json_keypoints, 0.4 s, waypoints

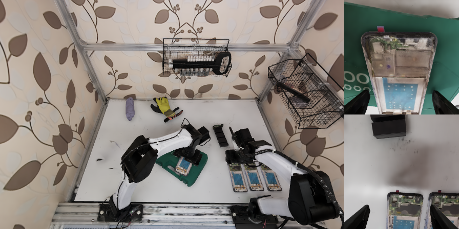R 250 -262 57, 25 2 -97, 5 -100 -1, 82. L 237 -6 74, 0 1 -100, -45 -89 -1, 85. Camera -135 62 899, 63 1 -77, 1 -100 -1
{"right": {"points": [220.4, -264.2, 173.2, 247.6, -210.9, 57.3, 252.5, -313.2, 56.6]}, "left": {"points": [237.1, -7.8, 194.0, 213.3, -53.0, 73.4, 260.1, 40.8, 74.6]}}

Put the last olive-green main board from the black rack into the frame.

{"right": {"points": [271.0, -251.7, 162.2, 345.8, -191.6, 74.1, 357.4, -292.3, 73.5]}, "left": {"points": [294.8, 63.3, 236.8, 257.5, -7.2, 133.1, 303.3, 82.7, 107.7]}}
